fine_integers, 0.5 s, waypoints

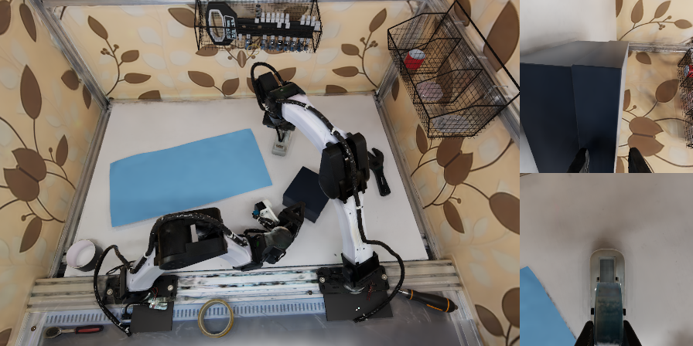R 486 -133 136, 47 -18 -87, -33 -94 2, 17. L 201 -166 73, 79 -59 -18, 16 -9 98, 28. Camera -140 -21 875, 51 -3 -86, -5 -100 1
48599,-13253,13618,28989,-4794,7685,1738,20122,-16562,7280,15970,8275,6500,2764

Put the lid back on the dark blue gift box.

48599,-13254,13621,28989,-4794,7686,1284,20317,-16447,7121,16338,8109,6613,1996
